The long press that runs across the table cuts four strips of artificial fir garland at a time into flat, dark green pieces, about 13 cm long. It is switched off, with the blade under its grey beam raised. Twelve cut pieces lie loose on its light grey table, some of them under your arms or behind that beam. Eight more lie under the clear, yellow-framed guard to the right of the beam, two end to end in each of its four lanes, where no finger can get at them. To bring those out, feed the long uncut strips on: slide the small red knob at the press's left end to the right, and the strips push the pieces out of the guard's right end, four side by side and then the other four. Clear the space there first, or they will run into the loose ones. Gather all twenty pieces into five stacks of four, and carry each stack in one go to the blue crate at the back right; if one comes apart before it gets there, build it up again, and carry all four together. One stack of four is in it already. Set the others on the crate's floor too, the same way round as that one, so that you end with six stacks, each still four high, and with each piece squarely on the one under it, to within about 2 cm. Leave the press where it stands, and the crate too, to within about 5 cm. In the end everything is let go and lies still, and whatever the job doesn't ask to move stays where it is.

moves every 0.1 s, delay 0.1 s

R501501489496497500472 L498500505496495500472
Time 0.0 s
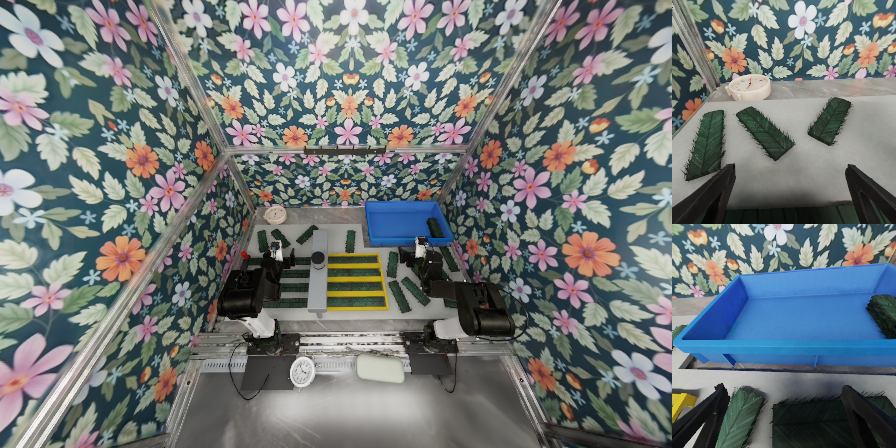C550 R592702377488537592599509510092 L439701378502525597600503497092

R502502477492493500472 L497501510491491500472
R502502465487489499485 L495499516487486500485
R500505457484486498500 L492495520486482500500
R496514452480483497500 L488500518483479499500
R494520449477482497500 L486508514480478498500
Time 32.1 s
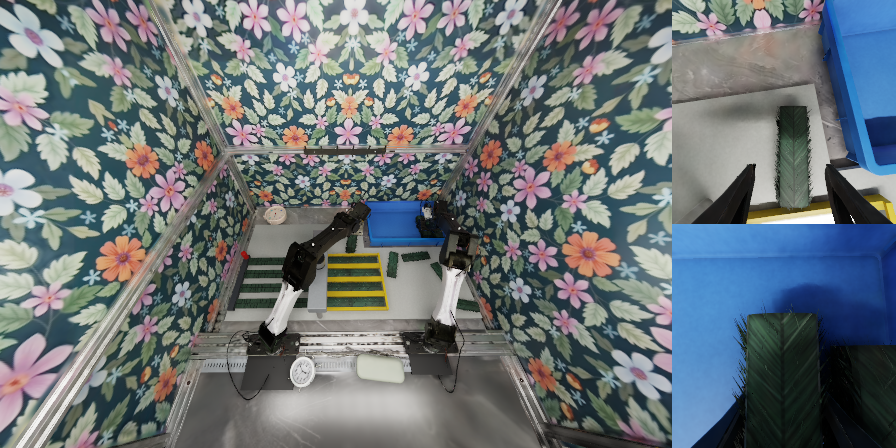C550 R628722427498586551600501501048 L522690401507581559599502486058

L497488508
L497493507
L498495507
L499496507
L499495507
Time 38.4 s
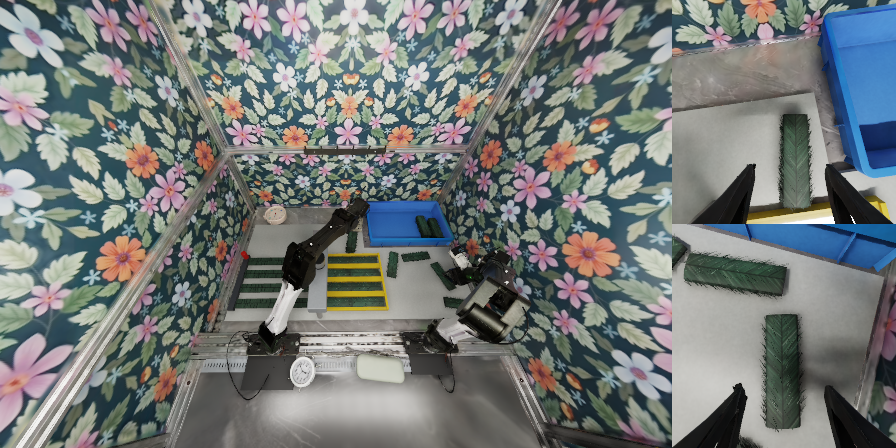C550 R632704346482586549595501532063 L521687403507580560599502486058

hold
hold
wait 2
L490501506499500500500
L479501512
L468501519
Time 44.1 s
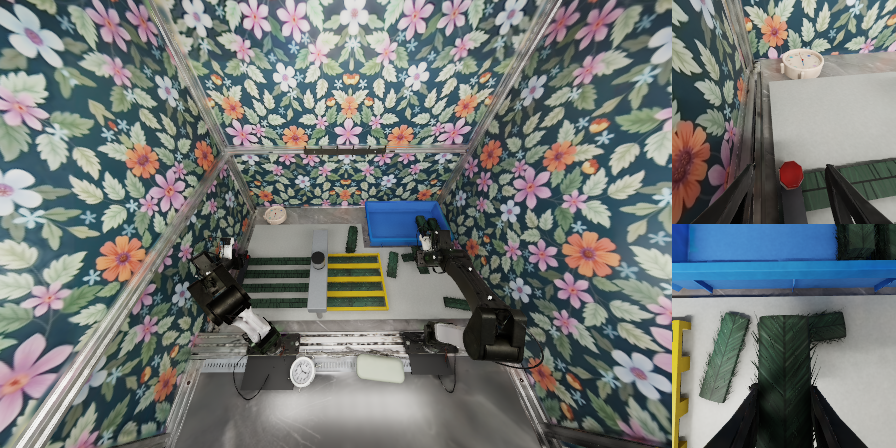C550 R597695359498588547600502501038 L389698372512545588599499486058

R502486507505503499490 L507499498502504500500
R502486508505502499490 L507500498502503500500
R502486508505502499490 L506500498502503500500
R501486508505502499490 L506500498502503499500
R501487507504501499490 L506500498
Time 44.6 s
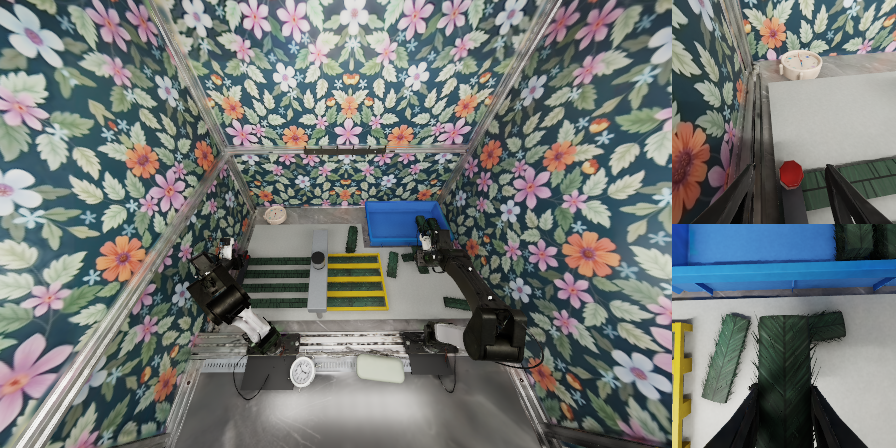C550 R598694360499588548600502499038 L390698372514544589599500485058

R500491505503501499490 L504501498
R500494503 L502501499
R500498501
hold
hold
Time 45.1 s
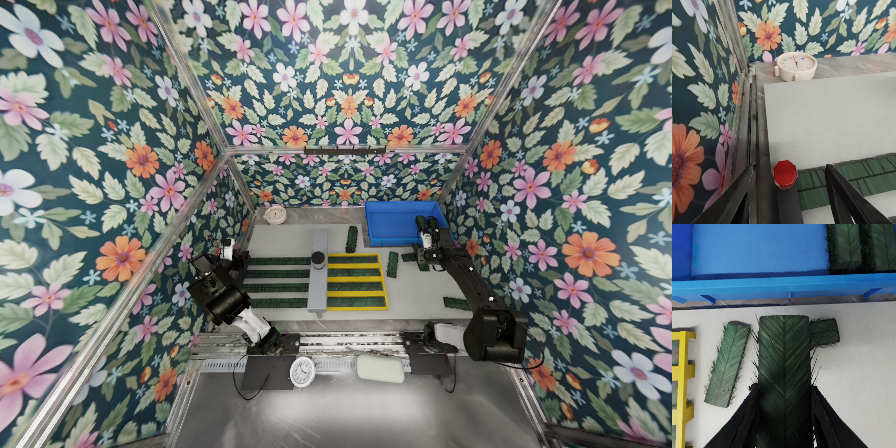C550 R598692361500587550600501498038 L391698372516543589599499483058

hold
R491506502501502500490
R482513504501504500490
R475521506501507500490
R474530504499510500490
R476535505498513500490
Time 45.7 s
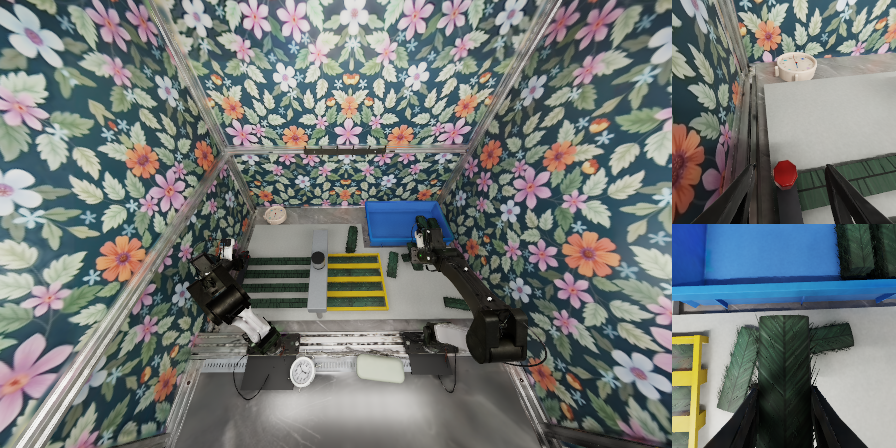C550 R589694363501585553600501497038 L391698372516543589599499483058

R477537506498514500490
R479536506498515499490
R479535506499515499490
R480535506499515499490
R482535505500514499490
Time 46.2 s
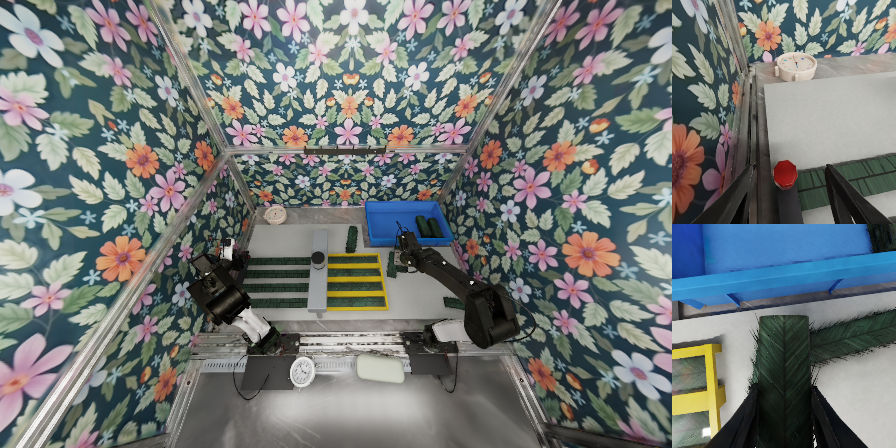C550 R576705365507586550599501486038 L391698372516543589599499483058

R490532503500512499490
R496529502500510498490
R503523500500507498490
R506519497499505498490
R507516495498503497527
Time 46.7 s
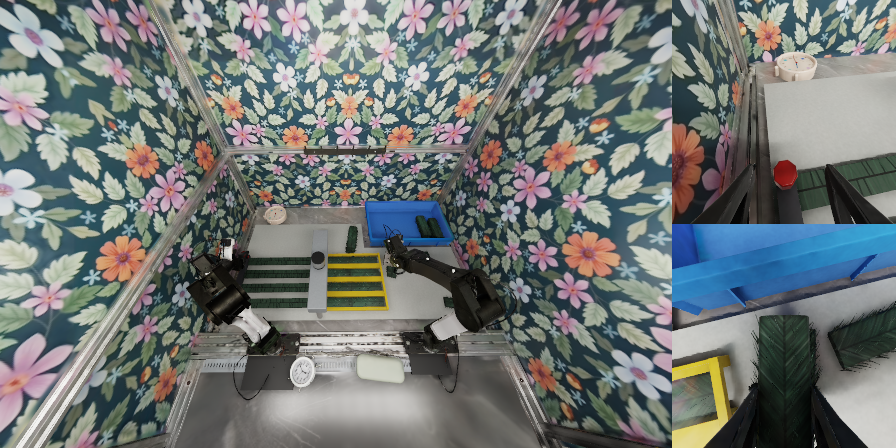C550 R572711367510585552597502477038 L391698372516543589599499483058

R507515495497502497527
R507515494497502497519
R507516493496502497500
R507517493496501497500
R505515496497501498500
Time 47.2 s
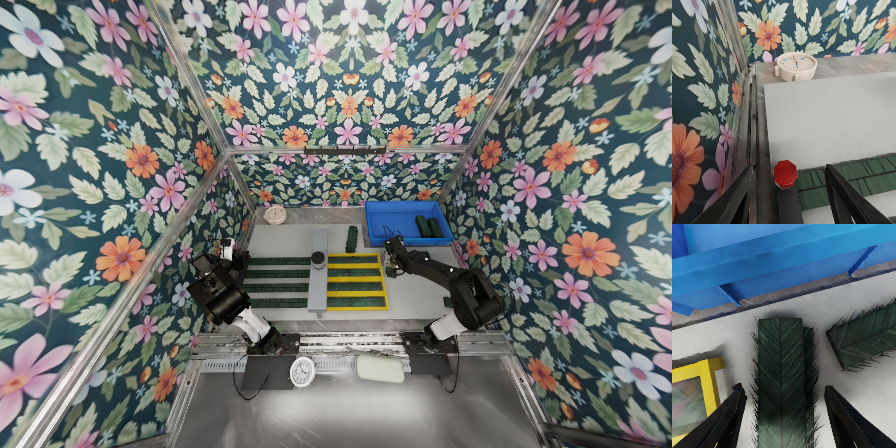C550 R573714366512586550597500476064 L391698372516543589599499483058

R503512498
R502510500
R502511500
R501512501
R501510501
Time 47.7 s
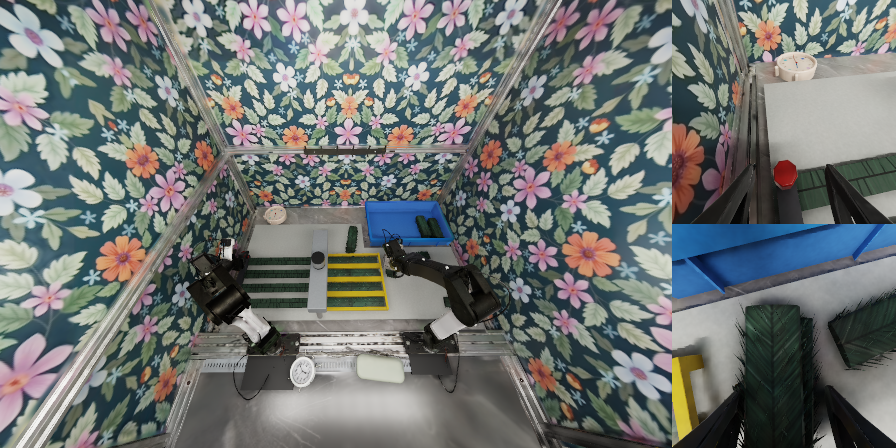C550 R573718366513586550597500475064 L391698372516543589599499483058

R502510499
R503510496498500499484
R503510494497500498484
R503510493496499499467
R503510493496499499475
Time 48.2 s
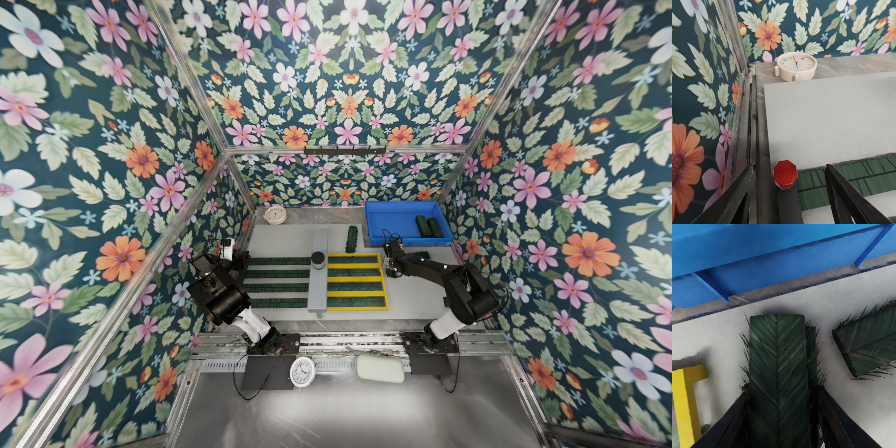C550 R573718368513584553597501475039 L391698372516543589599499483058

R503508492496499499486
R503506492495499499487
R502486492495499499487
R502467492495499499490
R511461489496505499490
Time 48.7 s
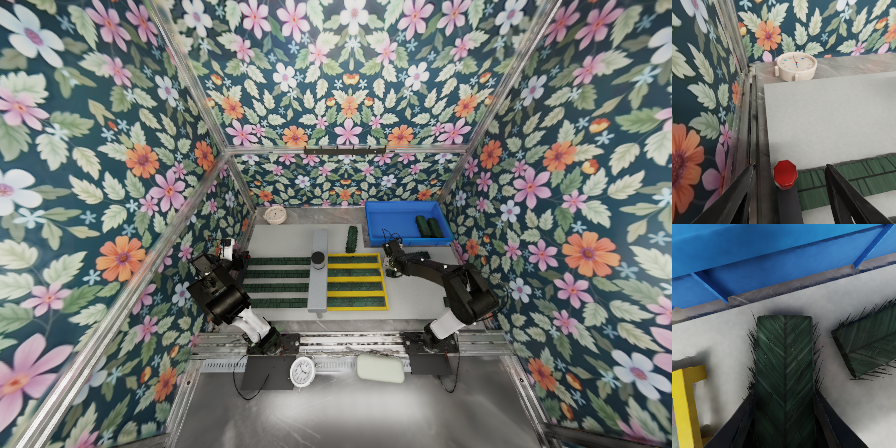C550 R574717366515586549597498475038 L391698372516543589599499483058

R518458488500511501490
R529471483501519501490
R538484479500524500490
R543490478500528500490
R544493476500529499490
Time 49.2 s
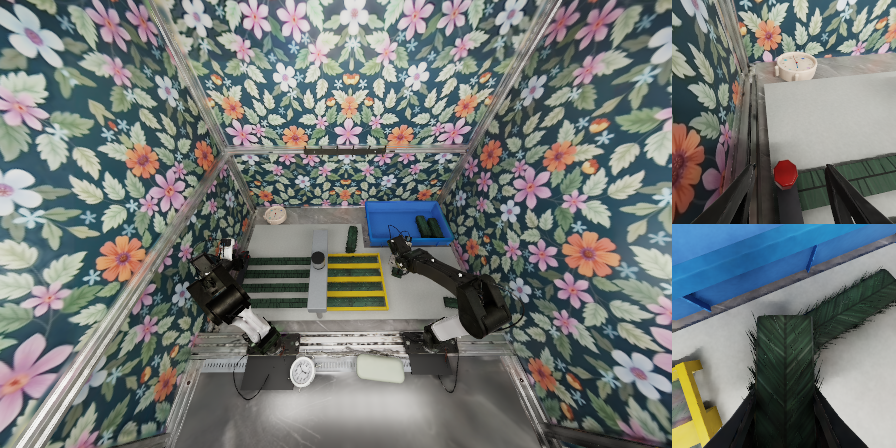C550 R582708362523586545590499456038 L391698372516543589599499483058

R545493474500529499490
R544493475501529499490
R544492475501530499490
R543493474501529499490
R543493473501529499490
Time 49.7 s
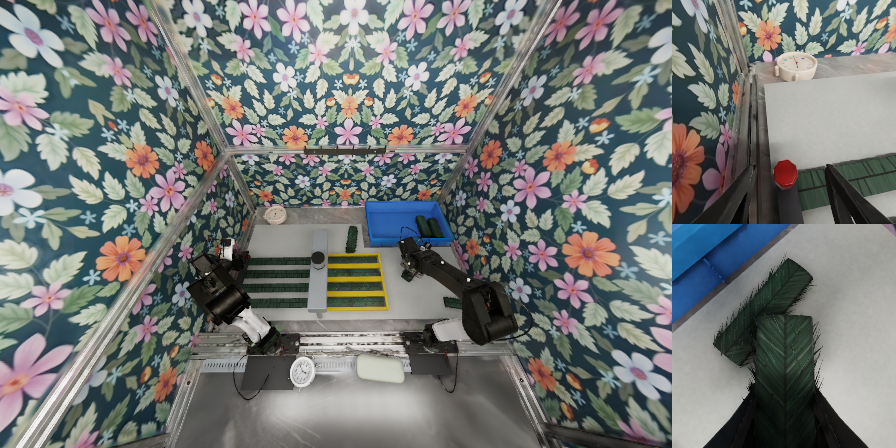C550 R597708354537586534569499427038 L391698372516543589599499483058

R543493472501529499490
R542493473501529498490
R540493474501528498490
R529494479500520498490
R526494480500518498490
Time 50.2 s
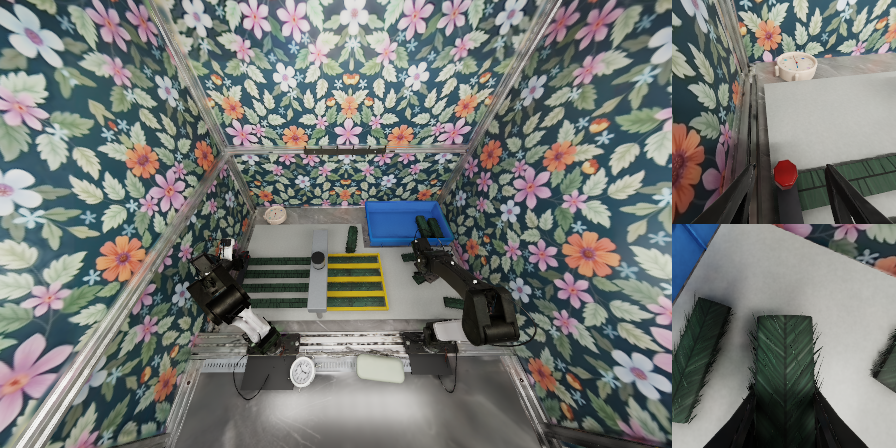C550 R612708346547586519539499408038 L391698372516543589599499483058

R523494482500516498490
R523494482500515498490
R520493484500513498490
R517494486499511498490
R514494487499509498490
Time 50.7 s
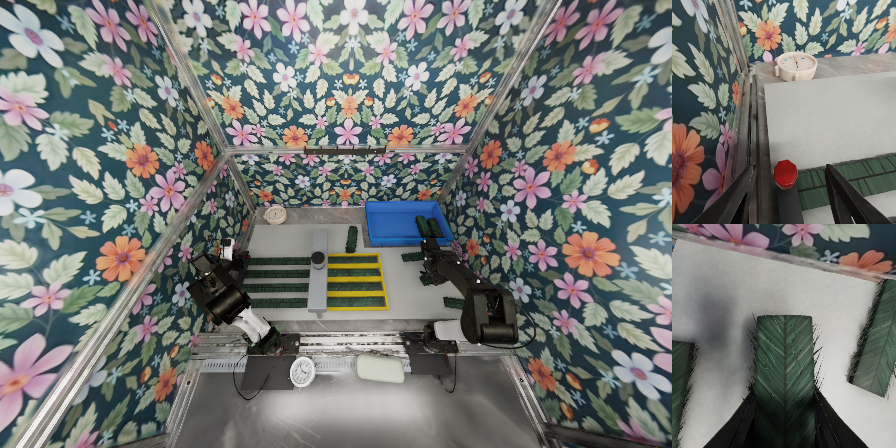C550 R619708342550586512523500403038 L391698372516543589599499483058

R514493488499508498490
R513493489499508498490
R512494490499507498490
R512493490499507498490
R510493492499506498490
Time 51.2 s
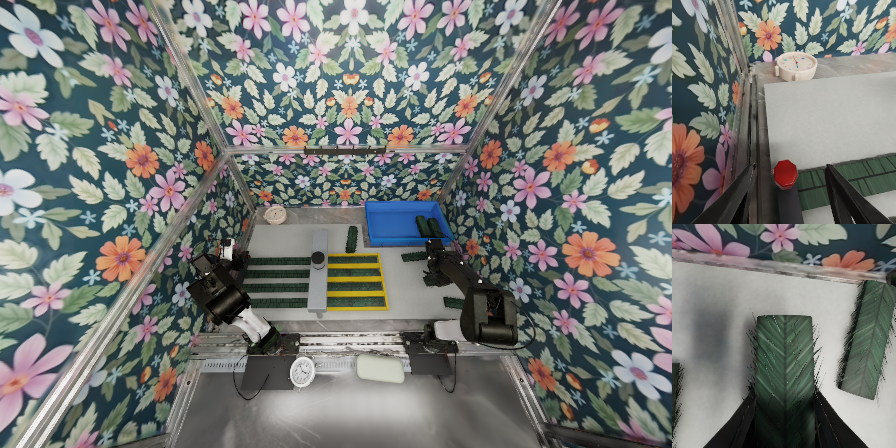C550 R623708340550586507514500401038 L391698372516543589599499483058

R508493493499505498490
R506493495499503498490
R505493496499502498490
R505493496
R505493496
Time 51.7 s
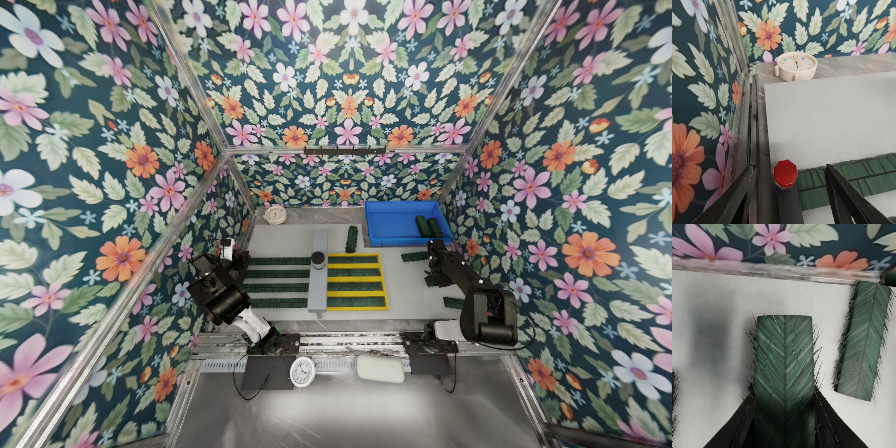C550 R624708339551586506511500401038 L391698372516543589599499483058

R504494497
R502494499
R501496500
R500497501
R500498501
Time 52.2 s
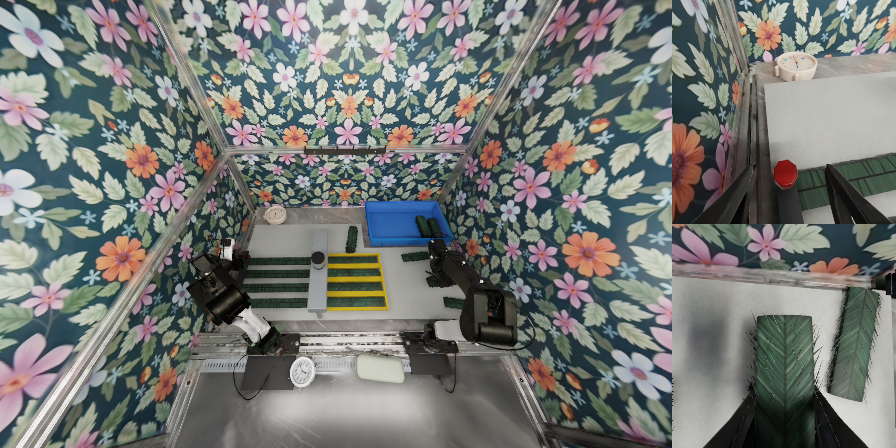C550 R625707338552585504510498401038 L391698372516543589599499483058

R500498501
hold
hold
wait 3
R507503491500503500490
R514505482500506500490
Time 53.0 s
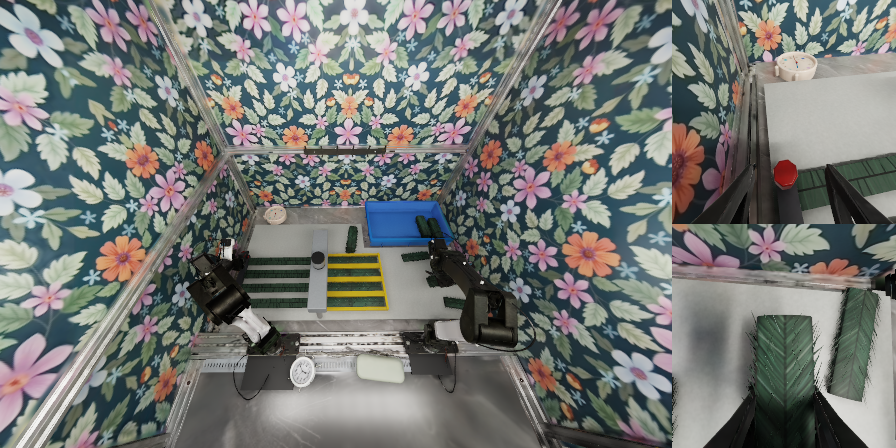C550 R625706338552585504510499400038 L391698372516543589599499483058

R521508472500509500490
R522512467499509501490
R522514467498508501490
R521515469499507501490
R520516471499507502490
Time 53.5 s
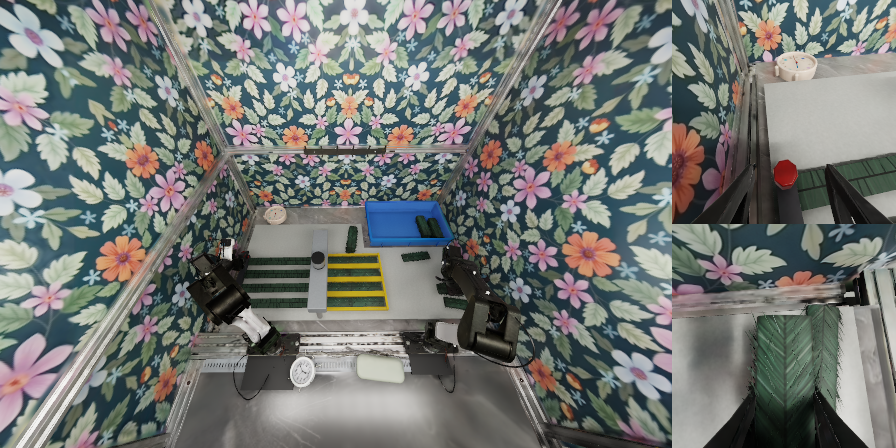C550 R636708325553584495492500400038 L391698372516543589599499483058

R519517472500506502490
R513519482500503502490
R507522490500500502490
R502518499501498502490
R500514502501497502490
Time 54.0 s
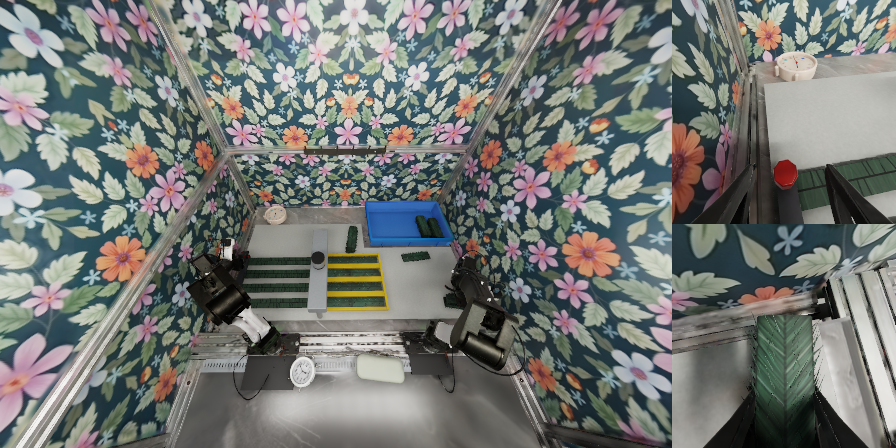C550 R642712316553584490483499402038 L391698372516543589599499483058

R498511503500497503527
R497511502500497503527
R496511501499498503519
R495512500499498504500
R494513500499498503500
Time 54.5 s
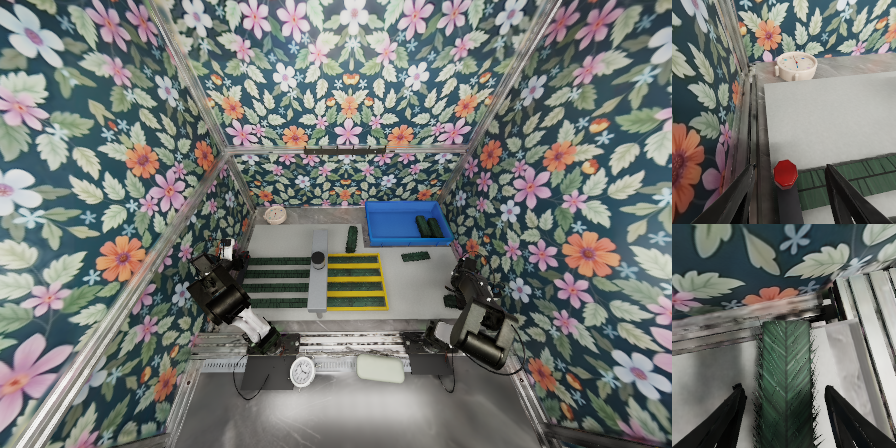C550 R642713317553584491484500401064 L391698372516543589599499483058

R493512501
R495511501
R497510502
R498510503
R499509503
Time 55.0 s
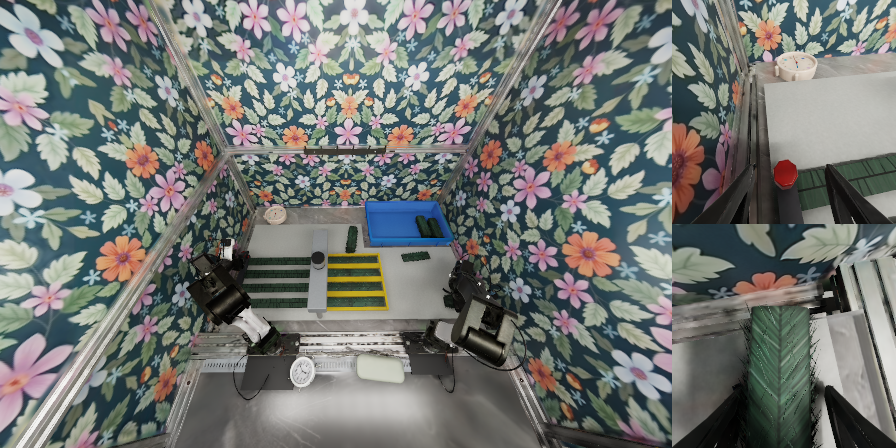C550 R641718316551585491485498401064 L391698372516543589599499483058

R499507503
R498506502
R497506501500500501484
R496506499499500502484
R496505498498500502467
